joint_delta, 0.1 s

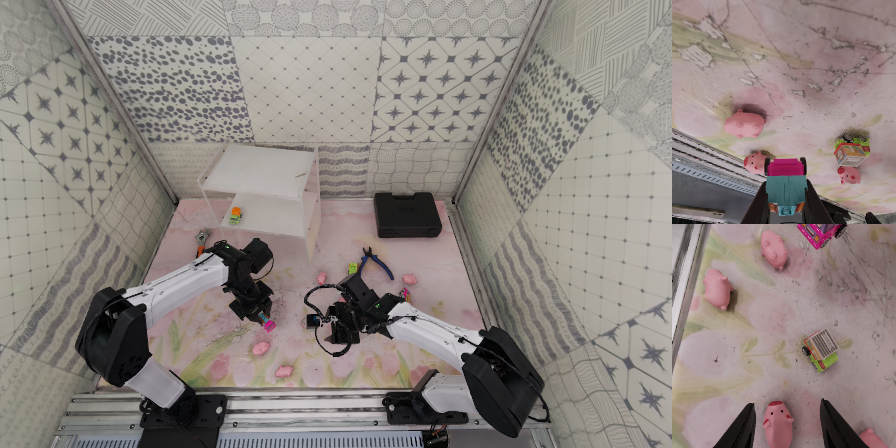R joints 43 74 40 -26 -23 -50, 173 -56 91, 7 59 -80, 98 9 15, 47. L joints -32 94 68 -67 15 -78, 205 123 105, -19 -21 -96, 72 -69 1, 23. Camera -119 -69 903, 63 -1 -77, -1 -100 1

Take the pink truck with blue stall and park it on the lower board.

R603503432764620742501 L531440501474503394489
